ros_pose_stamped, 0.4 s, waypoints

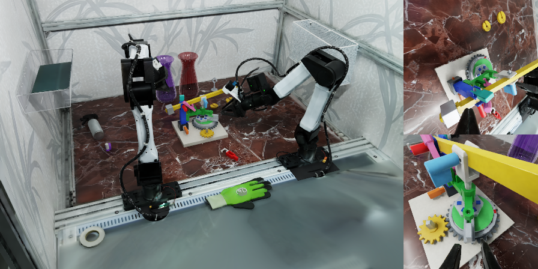R 296 -79 98, 48 74 -48, 84 -55 -1, 24. L 372 146 204, 18 -59 -79, -29 -80 53, 0. Camera -805 397 861, 76 -26 -60, -32 -95 0
right_pose: {position: {x: 0.2958, y: -0.0787, z: 0.0983}, orientation: {x: -0.757, y: -0.407, z: -0.447, w: 0.248}}
right_gripper: {position: 0.0238}
left_pose: {position: {x: 0.3717, y: 0.1458, z: 0.2035}, orientation: {x: 0.939, y: -0.113, z: 0.132, w: 0.296}}
left_gripper: {position: 0.0000}

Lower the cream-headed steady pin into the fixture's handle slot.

right_pose: {position: {x: 0.2695, y: -0.1272, z: 0.1441}, orientation: {x: -0.857, y: -0.257, z: -0.358, w: 0.268}}
right_gripper: {position: 0.0373}
left_pose: {position: {x: 0.3094, y: 0.1932, z: 0.2440}, orientation: {x: 0.877, y: -0.214, z: 0.354, w: 0.246}}
